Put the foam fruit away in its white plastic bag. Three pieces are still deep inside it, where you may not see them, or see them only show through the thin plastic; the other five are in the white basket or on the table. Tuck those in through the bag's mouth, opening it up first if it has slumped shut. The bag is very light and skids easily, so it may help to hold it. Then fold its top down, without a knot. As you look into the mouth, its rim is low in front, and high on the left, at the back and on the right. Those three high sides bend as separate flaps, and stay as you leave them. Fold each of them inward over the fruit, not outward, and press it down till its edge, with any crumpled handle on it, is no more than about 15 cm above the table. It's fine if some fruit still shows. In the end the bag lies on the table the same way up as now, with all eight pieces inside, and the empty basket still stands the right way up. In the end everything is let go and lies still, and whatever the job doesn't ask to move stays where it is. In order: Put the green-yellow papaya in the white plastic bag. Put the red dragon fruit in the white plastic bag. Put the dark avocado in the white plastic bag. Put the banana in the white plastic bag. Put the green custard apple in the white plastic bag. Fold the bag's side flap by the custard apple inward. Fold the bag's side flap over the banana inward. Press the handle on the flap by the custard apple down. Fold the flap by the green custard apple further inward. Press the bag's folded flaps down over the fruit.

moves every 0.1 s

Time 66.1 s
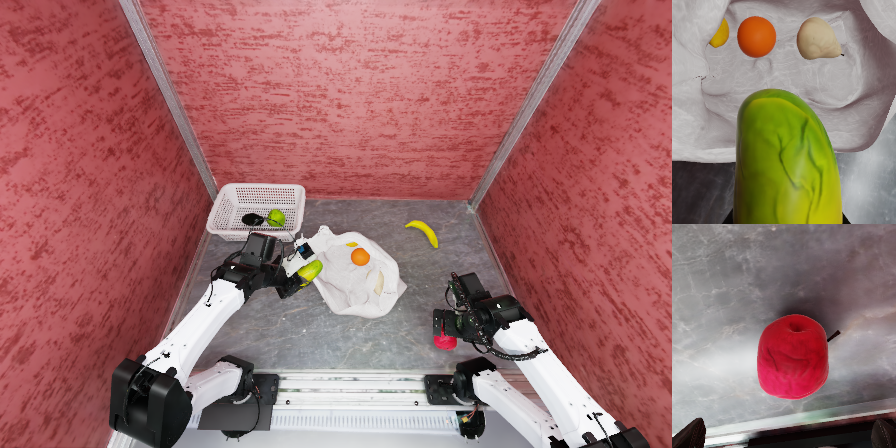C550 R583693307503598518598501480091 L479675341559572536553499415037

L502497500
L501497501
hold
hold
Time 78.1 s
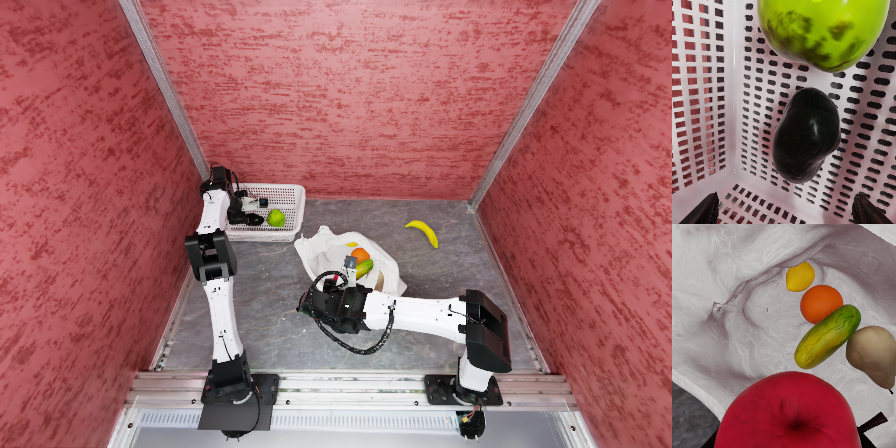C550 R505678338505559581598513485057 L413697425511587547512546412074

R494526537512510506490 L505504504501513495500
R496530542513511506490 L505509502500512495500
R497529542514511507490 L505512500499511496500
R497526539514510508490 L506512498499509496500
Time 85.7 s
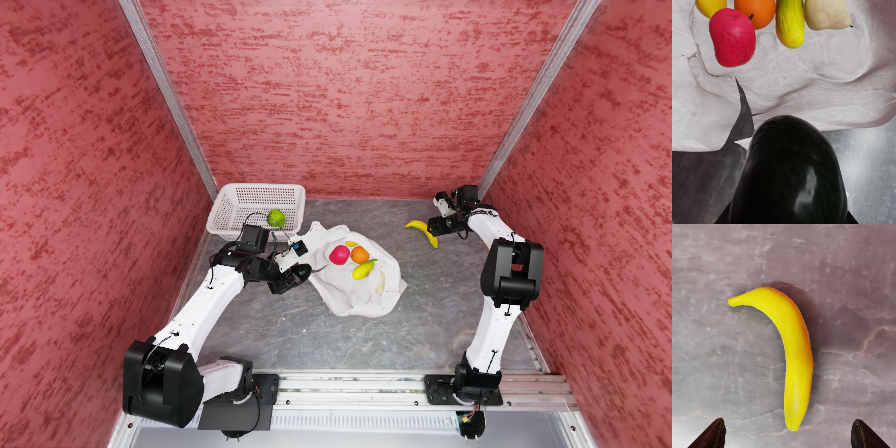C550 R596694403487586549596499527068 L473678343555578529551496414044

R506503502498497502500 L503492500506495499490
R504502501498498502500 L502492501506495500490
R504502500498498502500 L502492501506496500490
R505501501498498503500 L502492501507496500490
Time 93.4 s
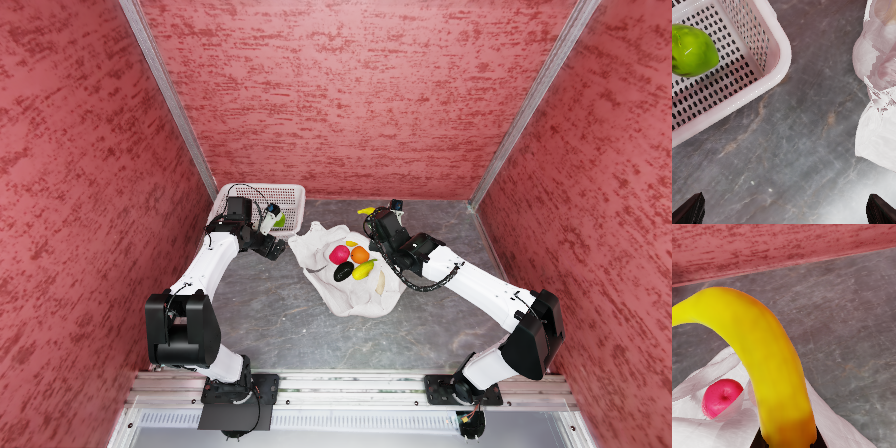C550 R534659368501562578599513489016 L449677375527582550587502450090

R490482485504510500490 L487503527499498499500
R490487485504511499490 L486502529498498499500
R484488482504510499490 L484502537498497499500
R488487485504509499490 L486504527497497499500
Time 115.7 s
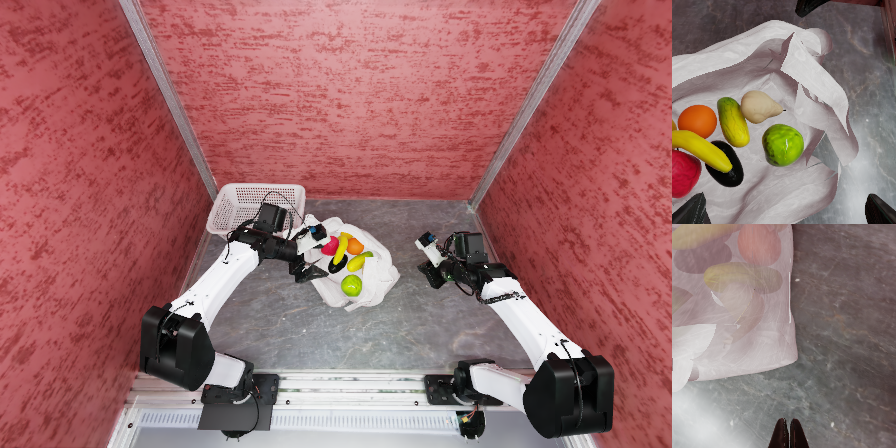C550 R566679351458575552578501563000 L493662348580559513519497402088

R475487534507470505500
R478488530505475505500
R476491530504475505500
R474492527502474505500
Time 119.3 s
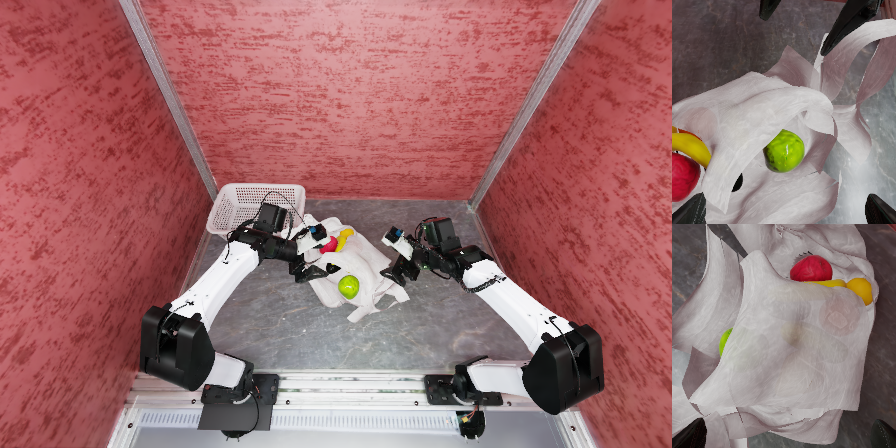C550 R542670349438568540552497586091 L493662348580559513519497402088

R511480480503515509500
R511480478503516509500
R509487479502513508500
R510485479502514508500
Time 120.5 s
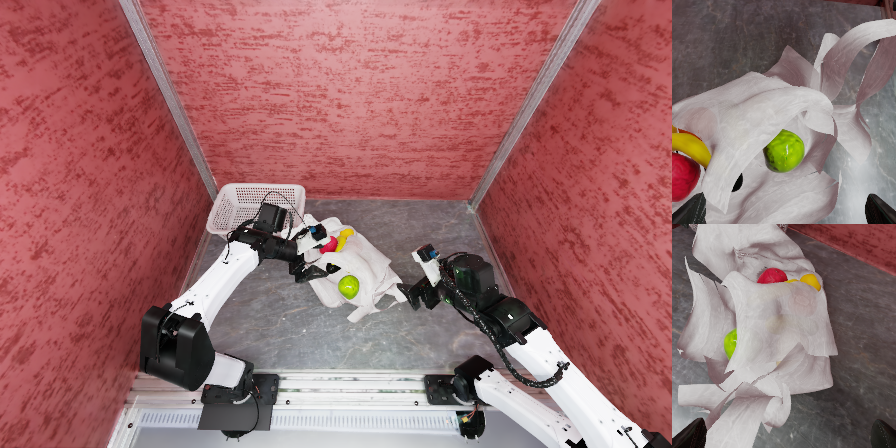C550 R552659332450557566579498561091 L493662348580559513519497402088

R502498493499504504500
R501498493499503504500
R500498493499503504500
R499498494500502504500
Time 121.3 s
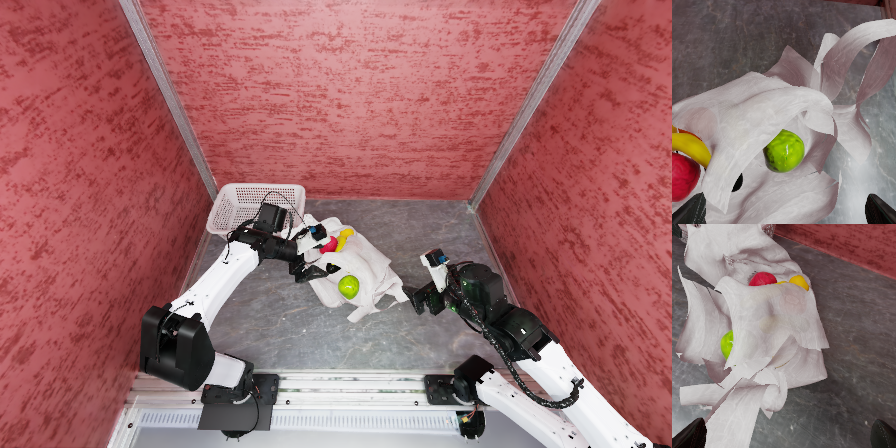C550 R554657328454554570583499555091 L493662348580559513519497402088

R494500500499498503500
R493500500499498503500
R494500500499498502500
R495499501500498502500
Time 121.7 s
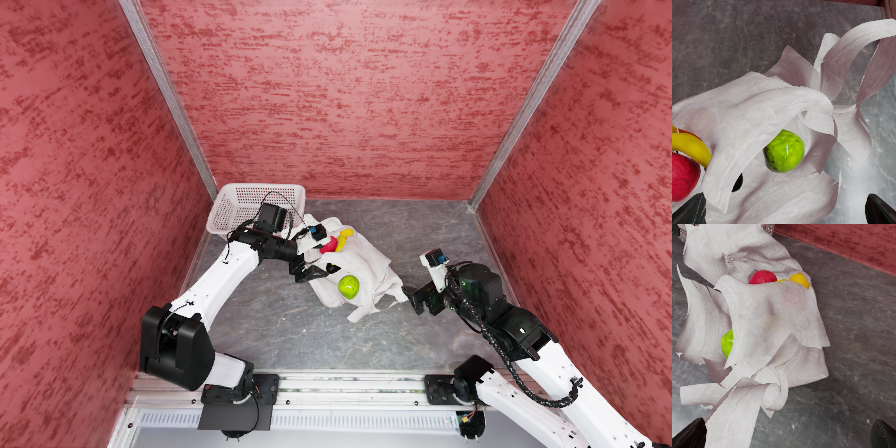C550 R554658328454555570583500555091 L493662348580559513519497402088

R495498501
R496497501
R498497501
R499498501
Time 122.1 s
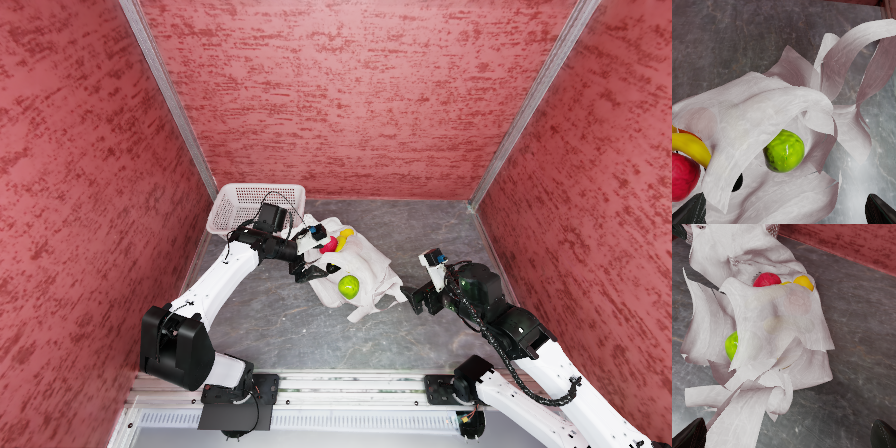C550 R553658328452554569583501556091 L493662348580559513519497402088

hold
hold
hold
hold
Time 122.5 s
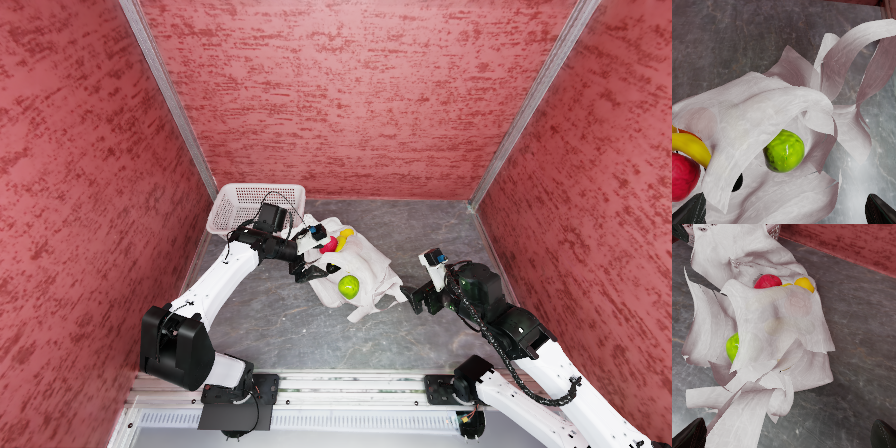C550 R553657328452554569582501557091 L493662348580559513519497402088

R501495497500496500460 L495495514500498501460
R502489493500492500460 L491490527500495501460
R503484490500488499460 L487486539500493501460
R501483490501489499460 L488490528500494501460
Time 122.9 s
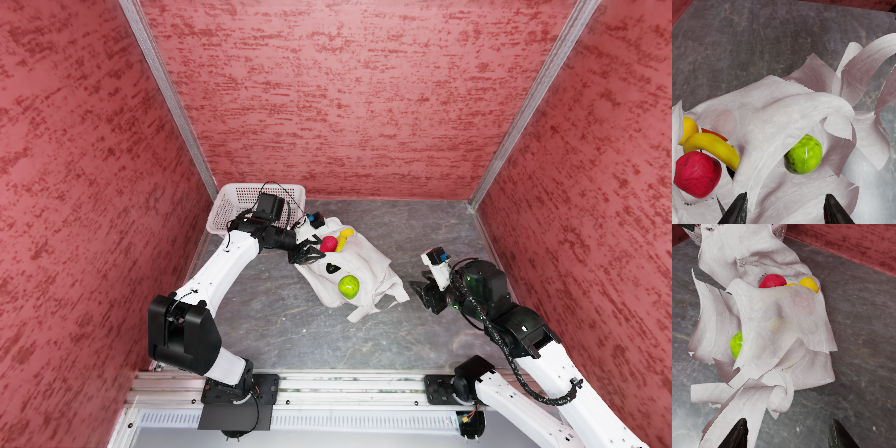C550 R554655328448553567580502560033 L491659357579558518523498403031

R498485485501486499460 L488492527499494501460
R497491481500485498477 L488492529499494501479
R498492478499483498500 L485490538499493501500
R499491482500487499500 L487494529499494501500
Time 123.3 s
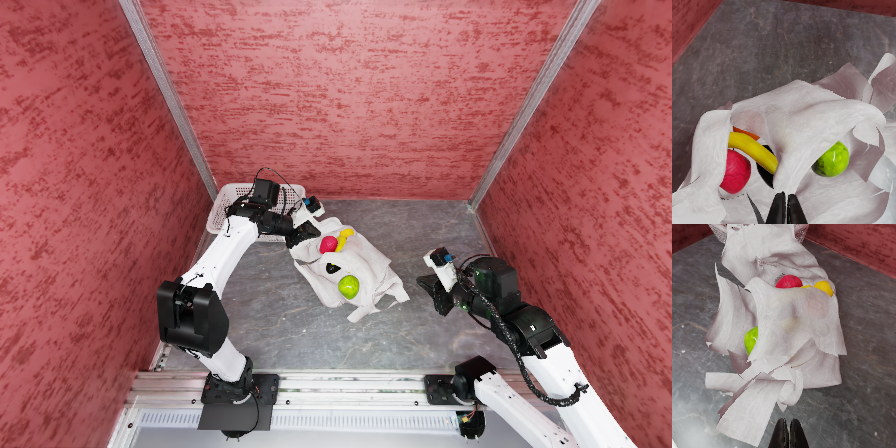C550 R554653325442554561573502568000 L488655368578558523529499404000

R498493480500486499500 L487496528498494501500
R497496477500484499500 L488497530497493501500
R498496474500483499500 L486496539498492501500
R498495479500487499500 L488499529498493501500
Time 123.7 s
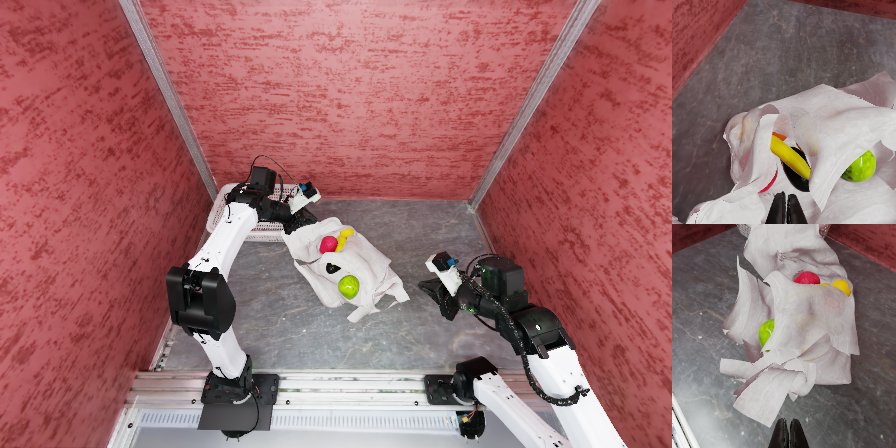C550 R555653321436555554565502576000 L485653378577558528534499406000

R496495476501485499500 L487502528497493502500
R497497475501485499500 L487503531497492501500
R498498473500484500500 L485502541498491501500
R498498477500487500500 L486505531498493501500
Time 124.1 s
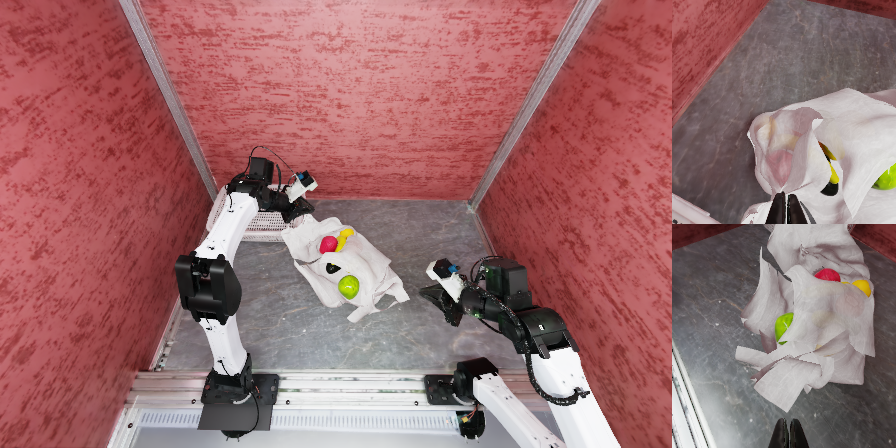C550 R555654317431555546556501583000 L482653389574558532541499409000

R496498476500485500500 L487506532497493501500
R496500475500484500500 L487506533497492501500
R496501474500483500500 L486506541498491501500
R497500478500487500500 L487508530498493501500
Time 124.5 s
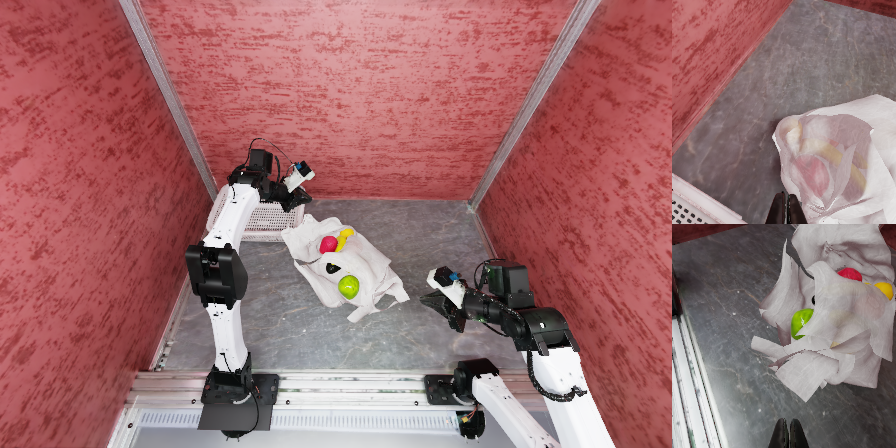C550 R554655312427556538546500589000 L480653401572559537546499411000

R495503477499485500500 L488517528497493501500
R495505476499483500500 L490524528497494502500
R496506478499484500500 L492523528498495502500
R496508479499484500500 L494532524499496502500
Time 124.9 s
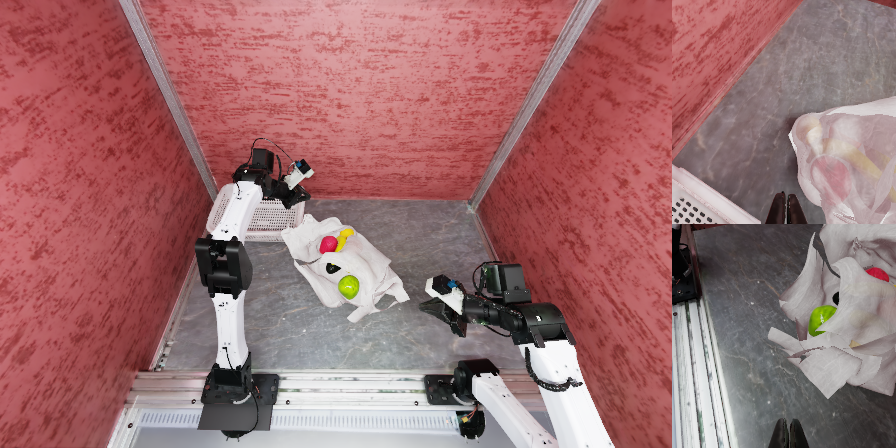C550 R554657309423557529535499594000 L478660408570561538550497413000

R495510478499483500500 L496538518499498501500
R495513478498483500500 L498543515500499501500
R495519477496481500500 L504547507500503502500
R495522476496480500500 L510549497500507502500
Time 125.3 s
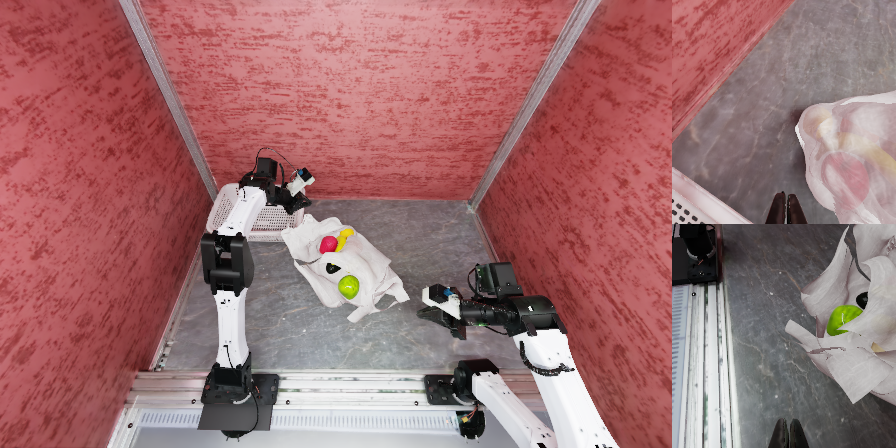C550 R553661306422559519522497598000 L478669411569562537550496414000

R495516479497483500500 L510535495501507502500
R495515479497484500500 L515522485502511502500
R495514479498483501500 L523512476503515502500
R495515479496484501500 L525510470502516501500
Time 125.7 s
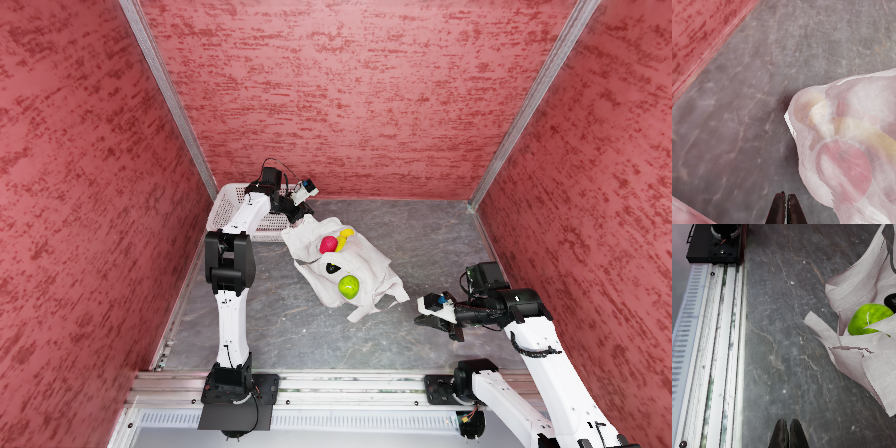C550 R553667304421561508507496600000 L480679408570564532545496411000

R495516479496483501500 L529505462501518501500
R495515478496483501500 L529497458502519500500
R495513479496484501500 L526491460502518500500
R497507482496489501500 L528495456501518501500
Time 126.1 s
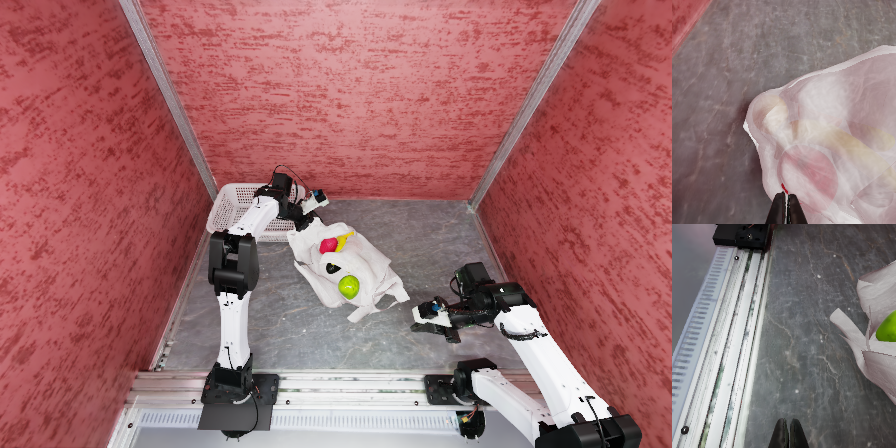C550 R552674302423563494491498600000 L490682398573565520528497404000

R498501485497493501500 L528499455500518501500
R499498487497496501500 L524500457499516501500
R499498487496497501500 L525504457499516500500
R499498488495498501500 L525505460500515499500
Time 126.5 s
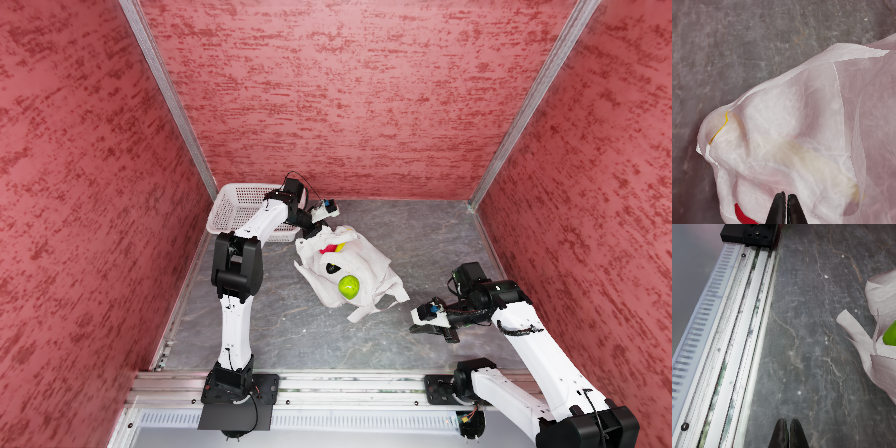C550 R551675301423563492487497599000 L498683388574566508514497401000

R500498488495498501500 L521507463500513499500
R500498488495499501500 L518513470500509500500
R500498490495499501500 L513517478501506500500
R499498493496500501500 L509519484501503501500
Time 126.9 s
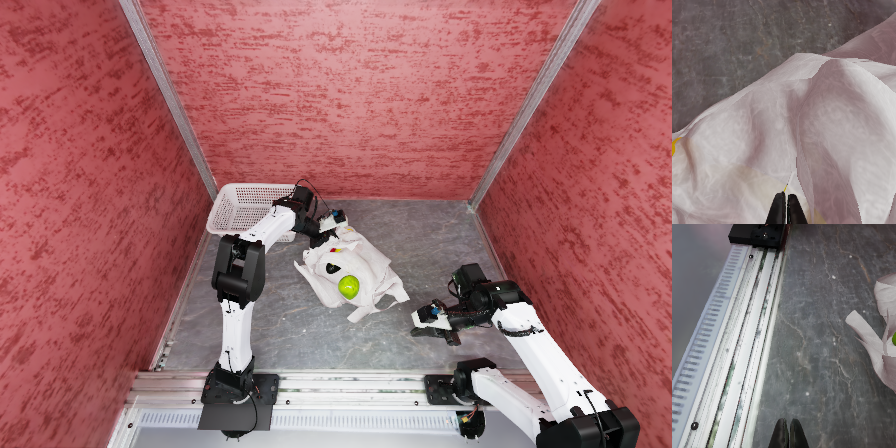C550 R551674299423563489486500599000 L505685379576565501505495400000

R499499496 L504518491
L503515494
L504511495
L504511494
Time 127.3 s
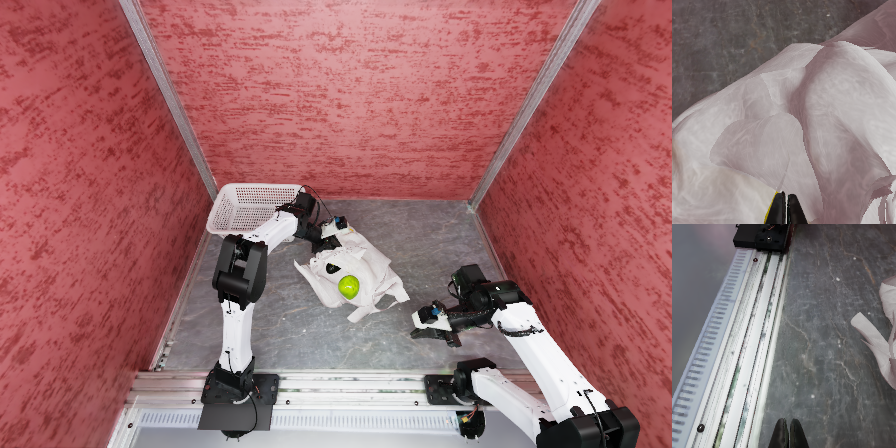C550 R551674298423562488486502599000 L505690377576565501504496400000

L504510493
L504509493
L505509492
L505508492
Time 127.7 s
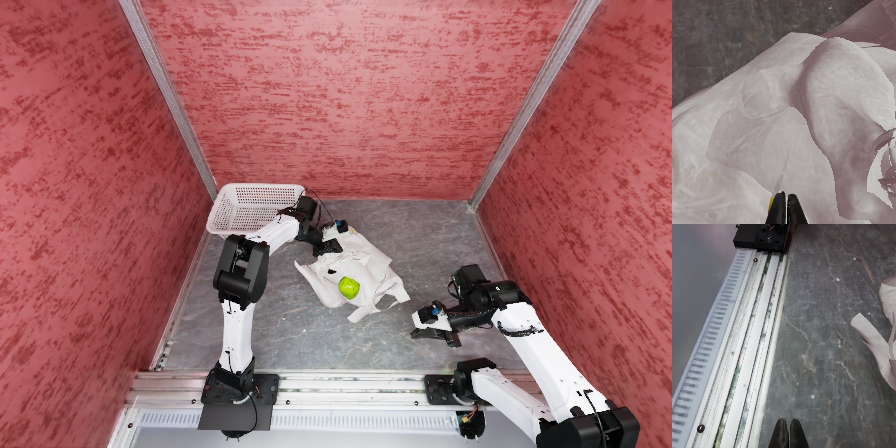C550 R551674298422562488486502599000 L506693377575566501504497400000

L504505493
L503502493
L503500494
L502500494
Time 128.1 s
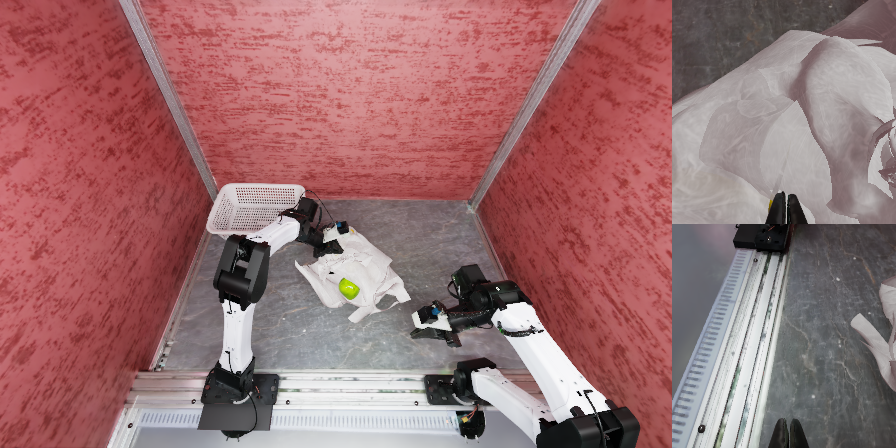C550 R551674298422562488486502599000 L507694376575566501505497400000

L502500494
L502500494
L502500494
L501500495
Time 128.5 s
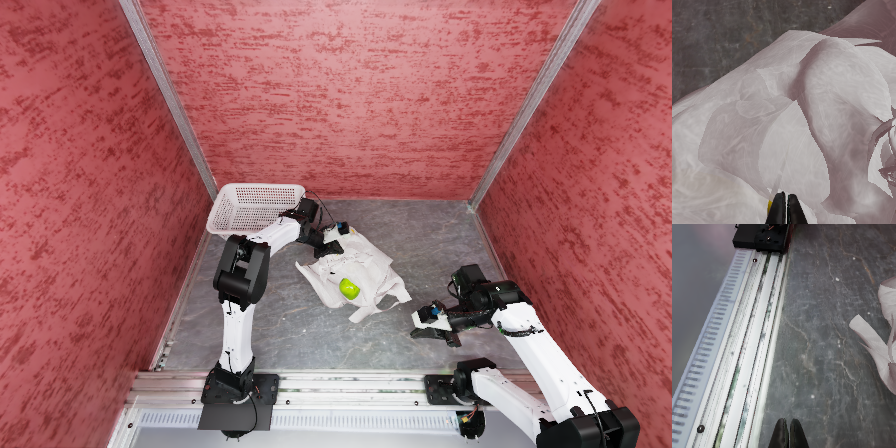C550 R551674298422562488486502599000 L507694376576566501504497400000

L500500496
L499500497
L499500498
L499499498
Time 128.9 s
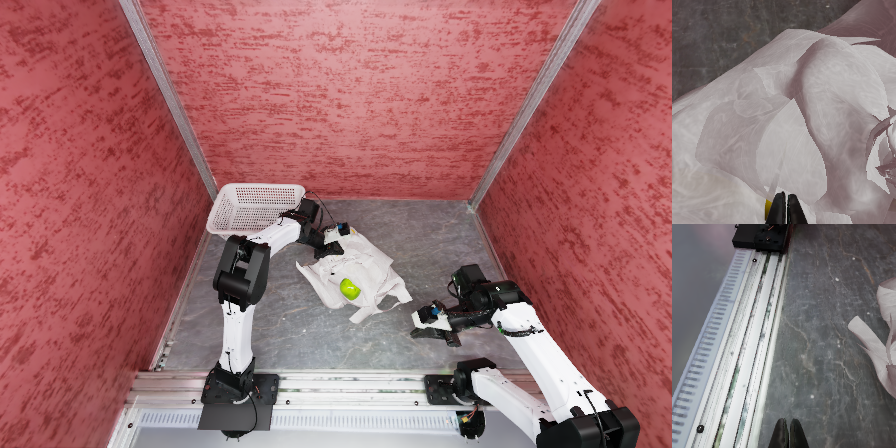C550 R551674298422562488486502599000 L507694375575566501504497400000

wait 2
R489502510500495500500
R478504519501491500500
R478503521501492500500
R475498532502495501500
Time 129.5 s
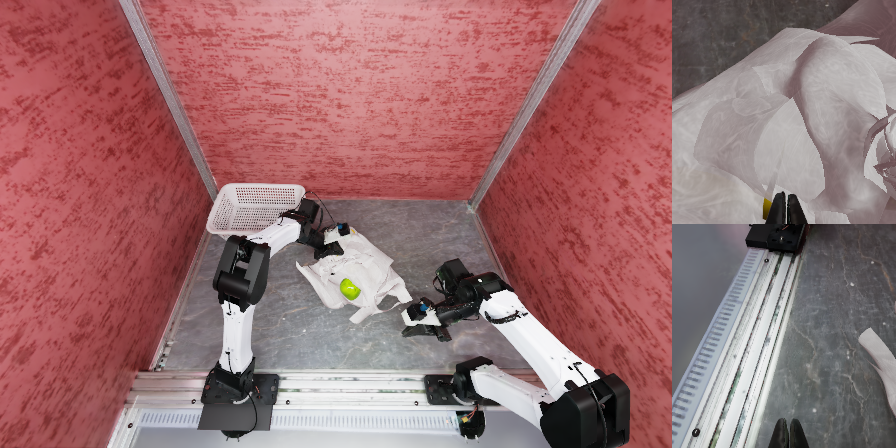C550 R546677301425562478477506597000 L507694375575566501504497400000

R473492537504498501500
R476489531506498502500
R475488533505500501500
R474487534503501501500
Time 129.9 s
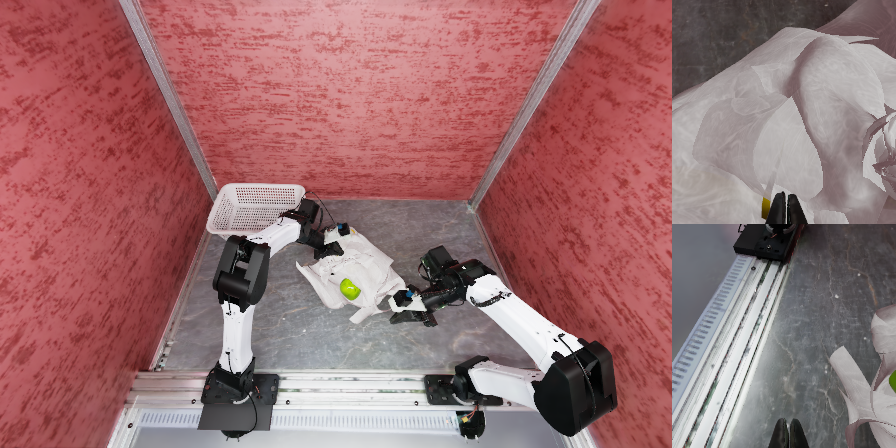C550 R539675309425562476473504596000 L507694375575566501504496400000

R477488531503502501500
R477490534503502500500
R477491536502502500500
R480493533
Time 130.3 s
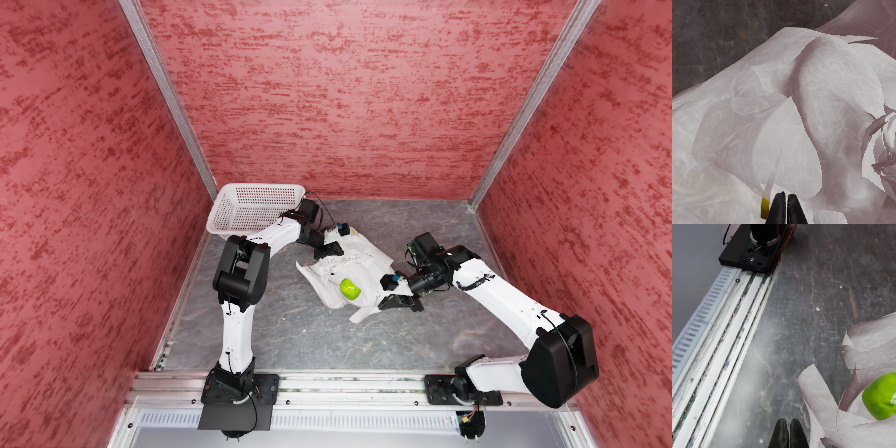C550 R531672318424561476473504596000 L507694375575566501504496400000

R481496537503502500500
R481497538503502499500
R484497533503501499500
R486502536503501502500
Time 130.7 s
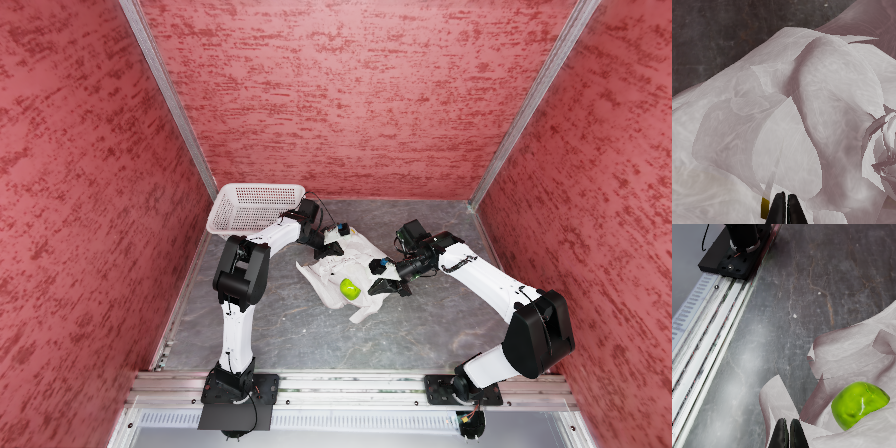C550 R526672327424561477474504596000 L507694375575566501504496400000

R489507538502502503500
R491512544501502505500
R493513546501502508500
R498513541502502509500
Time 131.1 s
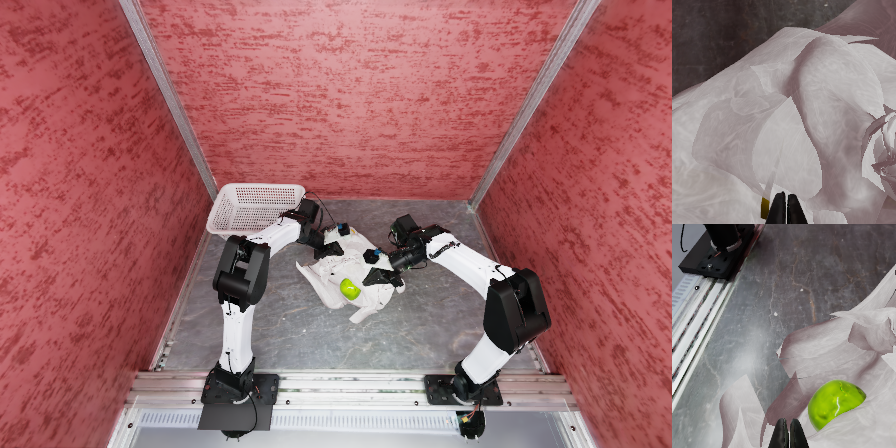C550 R524678337422558476476508597000 L507694375575566501504496400000

R500513534503502510500
R502513527504501510500
R504514522504501510500
R506518519503501509500
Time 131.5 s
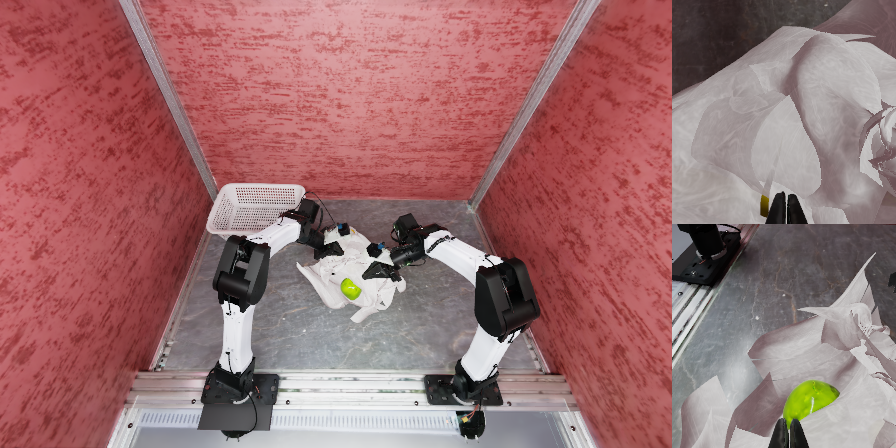C550 R524680343416550478478506597000 L507694375575566501504496400000

R509526517502502507500
R509528515502501503500 L500485501
R509529513503501499500 L500470501
R508529512504501496500 L500455501
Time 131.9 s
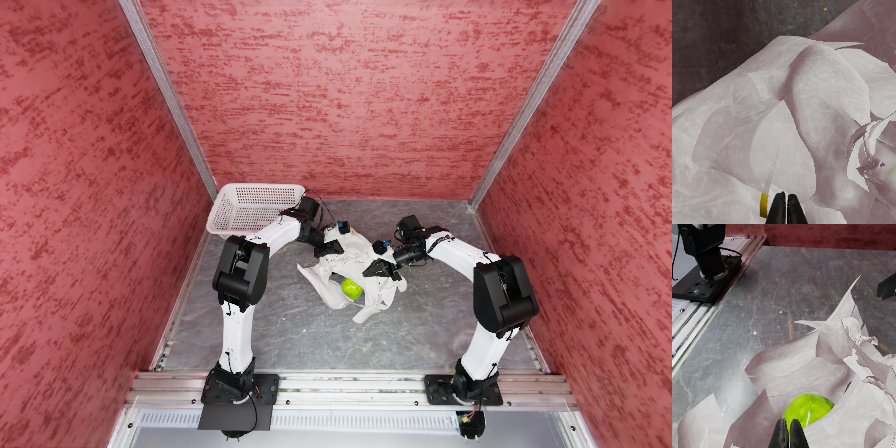C550 R524680345412542478478505597000 L507690375575566501504497400000

R508529511504501494500 L500460500
R509508511504507493500 L491461488500499499540
R510487511504512491500 L483464476497498498540
R512477511504516491540 L475470468496497497540
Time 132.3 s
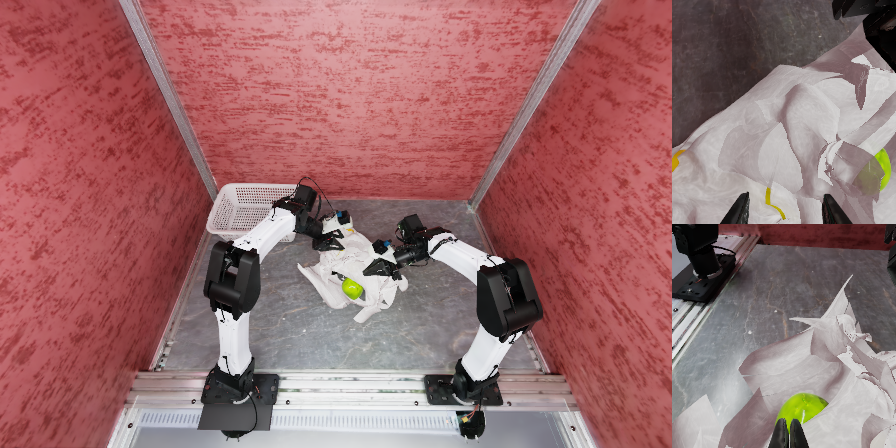C550 R525678345412544483482503598007 L506676372576564504504501400042

R513471510503517491540 L472476464496497496540
R512469509501517493540 L469485465496496495540
R510479510500514495540 L477495476495497497526
R514488508500514495540 L478495476496498496509
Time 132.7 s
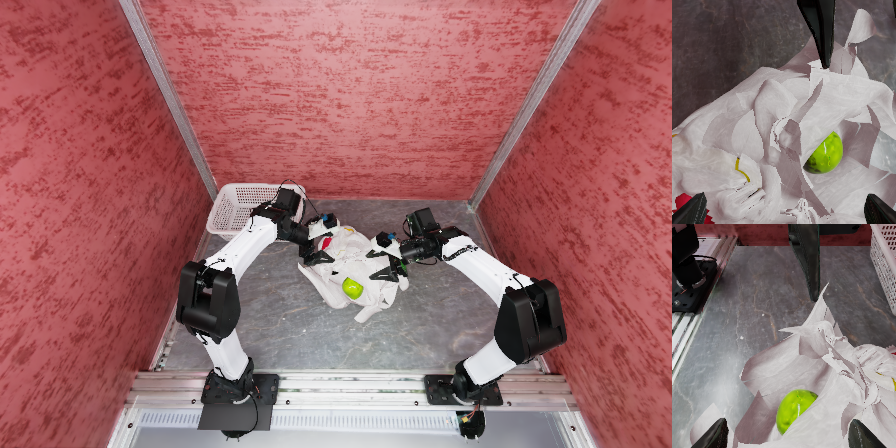C550 R526669345413548493494503600066 L498669363578562506508500400088

R518492507500516496526 L477493475497498495500
R523493505501518496509 L472491468497497495500
R518492506502515497500 L478490476498498496500
R522490506503517496500 L488495486499500497500
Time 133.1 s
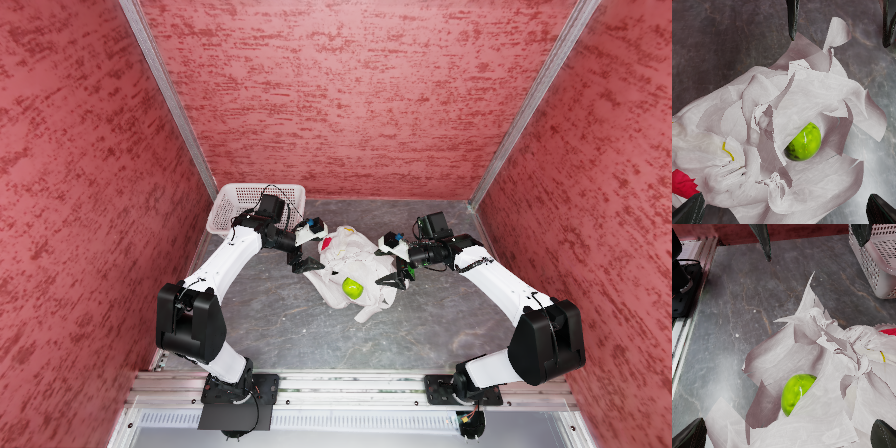C550 R532666343414551504508506600091 L491663355581558510512500401090

R528492505502521496500 L496504494497501498500
R536493502502525495500 L497511497496501499500
R538490502502527495500 L497510498496501500500
R535490504503526495500 L497509499497500500500
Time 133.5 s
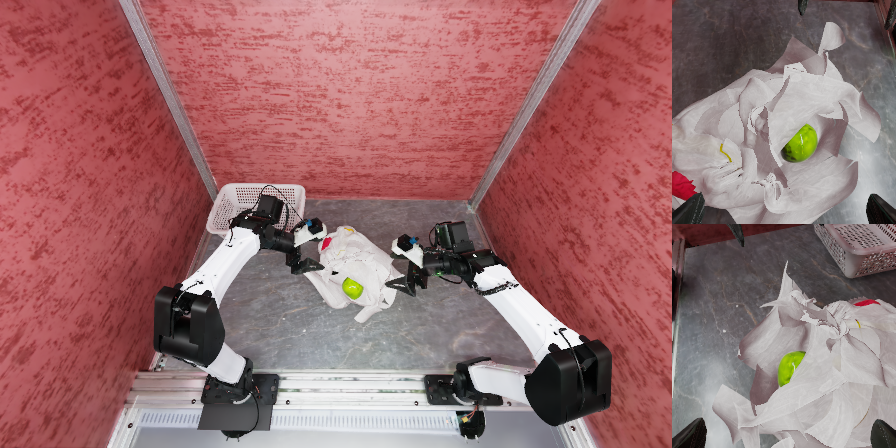C550 R541663339418553522529505596091 L491663354581557509511499401090

R532493506502523496500 L497509500497500500500
R528496507501521496500 L497508500
R521498509501515496500 L499506501
R518499507501513496500 L500505501
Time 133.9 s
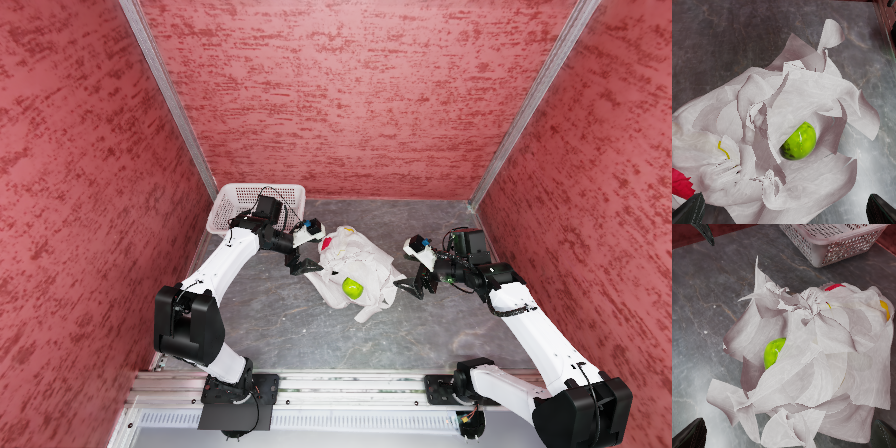C550 R547662338424555534544504590091 L490664354582557508511498401090

R517499506501512497500 L500505501
R517498505501512497500 L500503500
R516497505502511497500
R516497506502510497500
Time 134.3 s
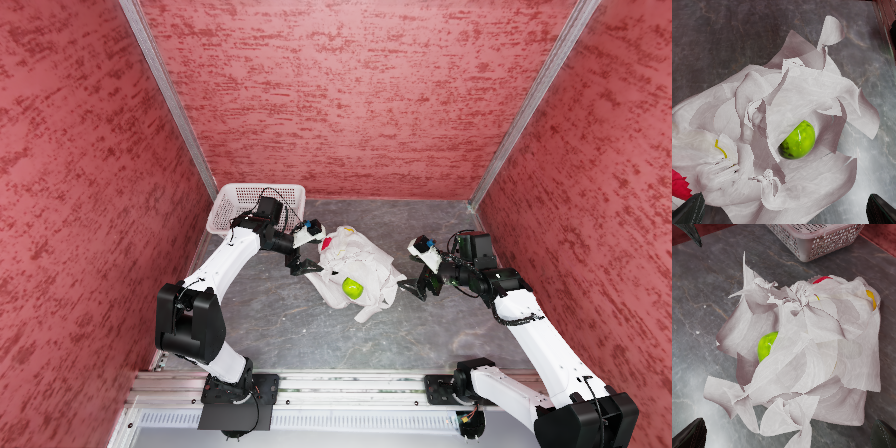C550 R550661337427556540551504586091 L490665354581558507511497401090

R516498506501510497500
R516498505501510497500
R513498506502508497500
R510498506502507498500
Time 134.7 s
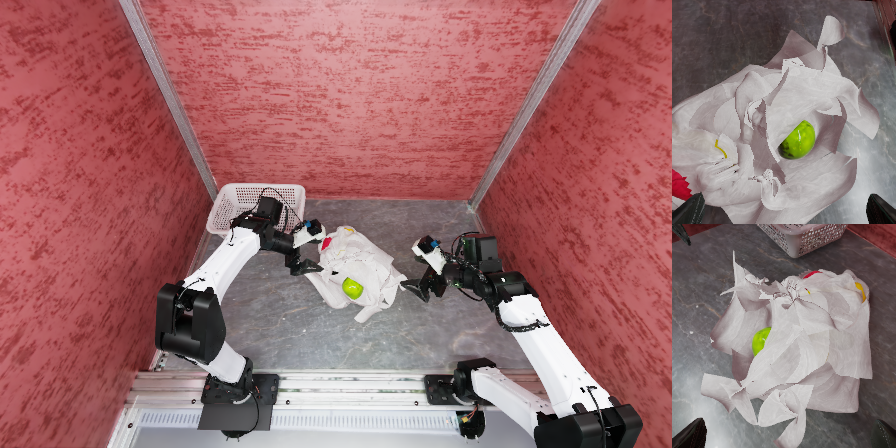C550 R552661336430557543555505583091 L490665354581558507511497401090

R508499507502505498500
R507500508502505498500
R507499508503504498500
R507498508503504498500
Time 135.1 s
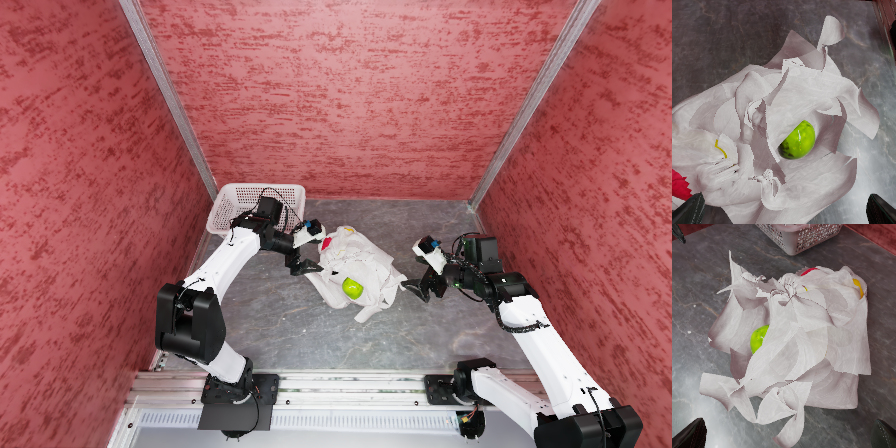C550 R553661337432558544557505582091 L490665354581558507511497401090

R506498507503503498500
R503497506503502499500
R501496504503501499500
R500496503
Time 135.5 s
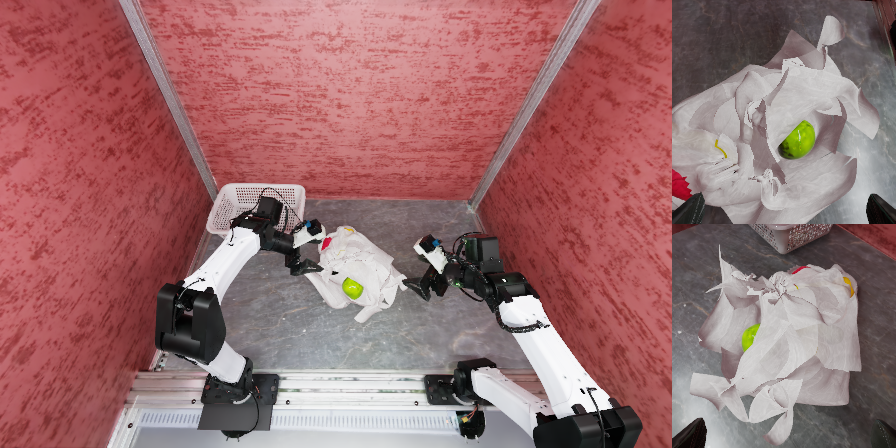C550 R554661338433558546559503581091 L490665354581558507511497401090

R500497502
R499498501
R499498500
hold
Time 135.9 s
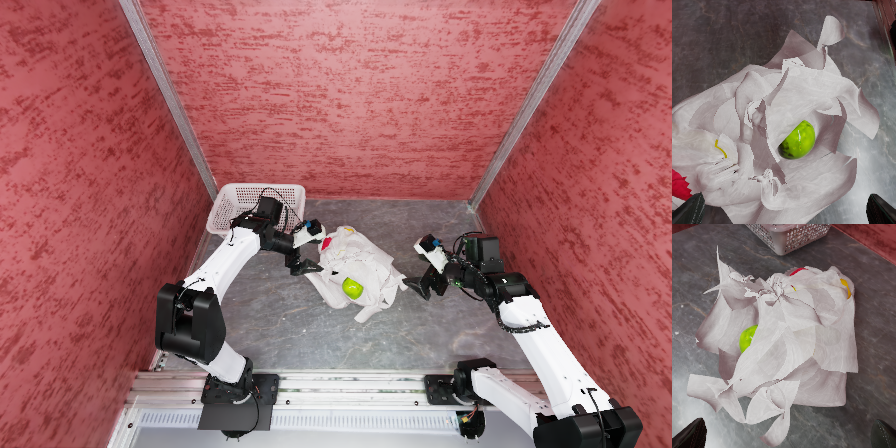C550 R554661338434558547559502580091 L490665354581558507511497401090

hold
R497507490500506500460 L506506509500501501460
R494516481499513500460 L511512517500502503460
R492525473498519499460 L517518525500502504460
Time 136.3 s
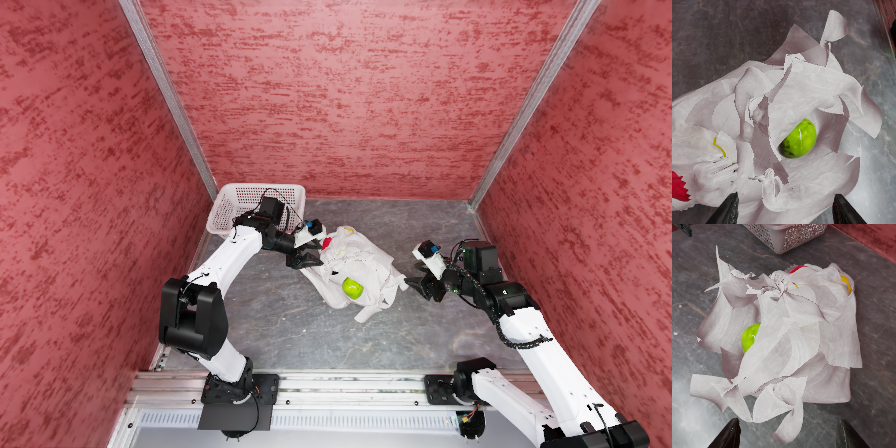C550 R552663333436558551563501578047 L491668356581558505511494401047

R495528475497523499460 L519517531502502505460
R499529482497528499460 L521514531504502505460
R503530486496531499477 L520513533505502506477
R504530488497533499500 L519515532505502506500
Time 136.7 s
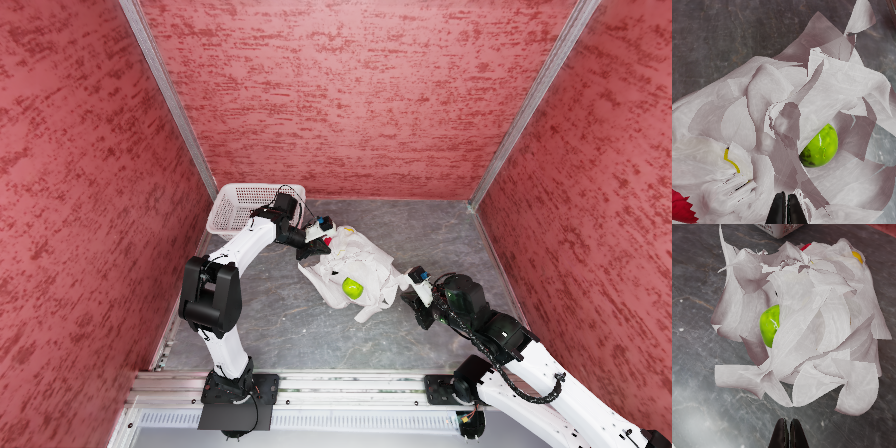C550 R546671321444560557572502569000 L497674364579561502508493401000

R507530491498535499500 L519518531504502506500
R508531497500532499500 L518521526504501506500
R508531503502528500500 L518524523504501505500
R506534510502522500500 L518526518504500504500
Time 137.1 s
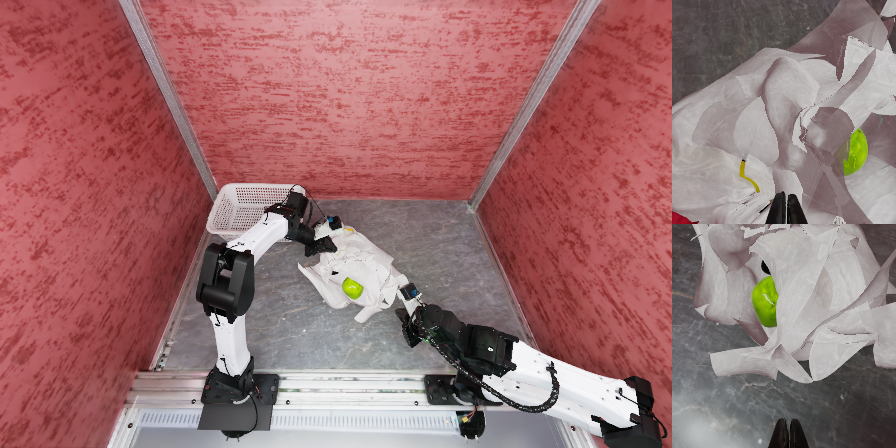C550 R544682316458563565585502553000 L502682369577564500505493400000

R501534512503516501500 L519528517504500503500
R495528515503510502500 L517528514504499502500
R490522516504506503500 L515529511504499502500
R489513522504504504500 L512528508503499502500
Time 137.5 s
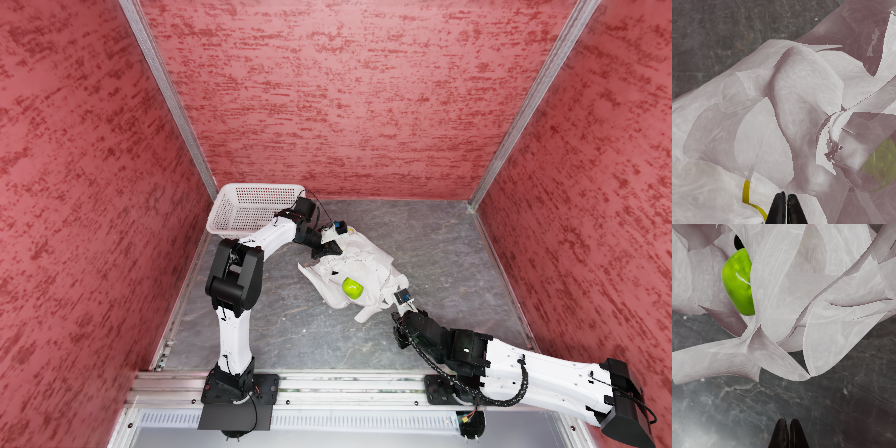C550 R543694319465564568589500546000 L506690372576565500505495400000

R490508526504503504500 L511527507503499502500
R489503527504502504500 L508519507503499502500
R487501523503499502500 L506512506503499502500
R485499518503497501500 L504507506502499502500
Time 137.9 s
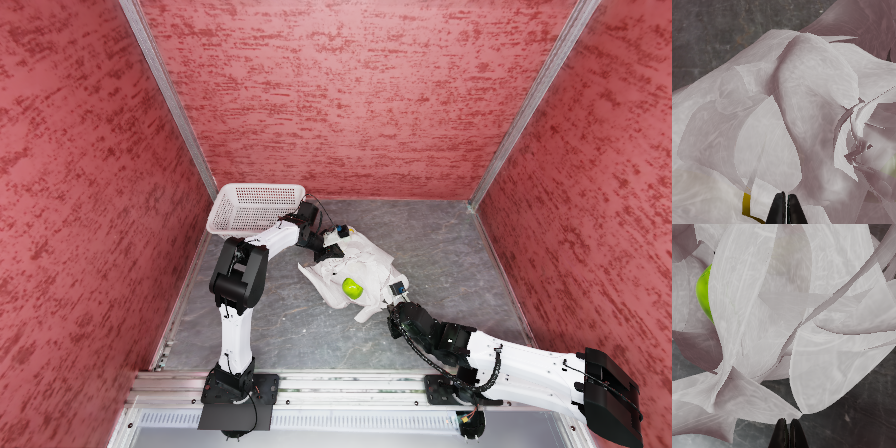C550 R541697326468564570591501541000 L507694372577564501505496400000

R484495516503497501500 L503506504502499502500
R482488513503497502500 L503507503
R481483511503498502500 L503507503
R482480508503499502500 L503506502
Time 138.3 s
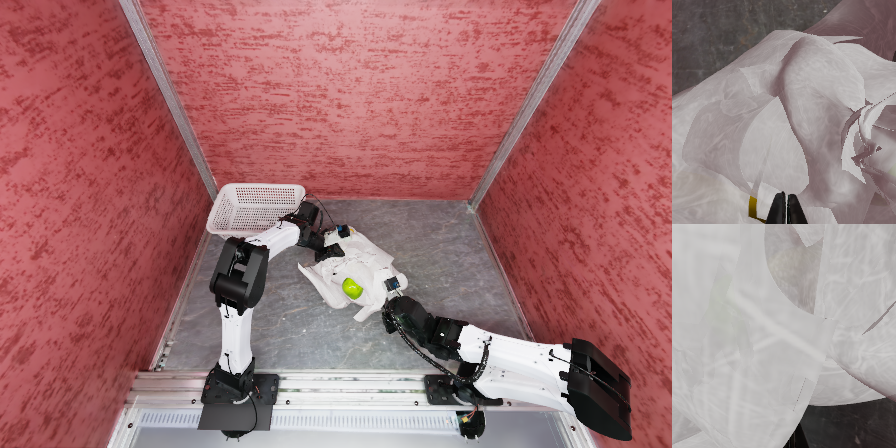C550 R537696329466563570590501543000 L508694373576565502506497400000

R484482505 L502506501
R486485505 L501505500
R487489505 L500505500
R489493508 L499505500
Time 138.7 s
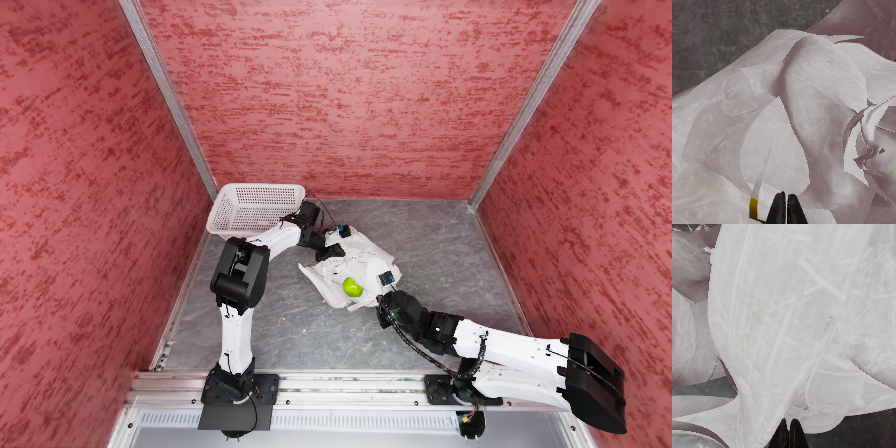C550 R533691331464562570590503544000 L508695374576565503506498400000

R490495511 L499504499
R491498514 L499504499
R492500516 L499504499
R492504517 L499504497
